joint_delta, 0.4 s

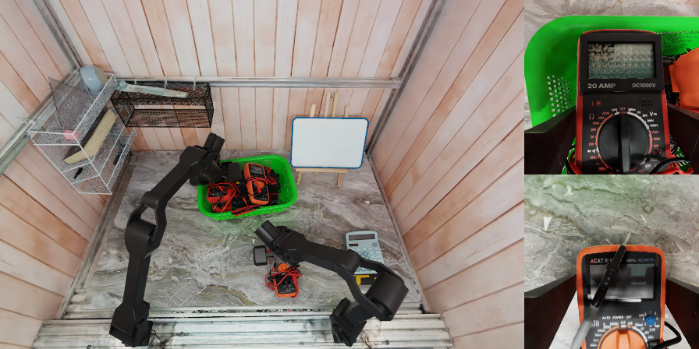R joints 45 88 45 -32 13 39, 230 -128 25, 32 1 -95, 8 -100 1, 86. L joints -23 130 122 -58 1 -26, 490 88 124, 36 -17 -92, 1 -98 18, 82. Camera -116 -59 907, 63 -1 -78, -1 -100 0

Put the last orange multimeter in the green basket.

R501499498503501495459 L499506506494497500504
